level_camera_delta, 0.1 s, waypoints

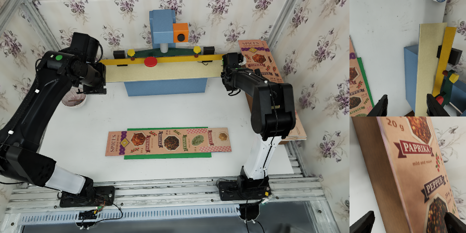R 349 702 612, 73 54 42, 66 -70 -26, 90. L -265 565 483, -1 86 50, -4 -50 86, 49. Camera 840, 0 86 52, 100 0 0

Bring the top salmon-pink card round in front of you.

R493485501504497503501 L500500500500500500500
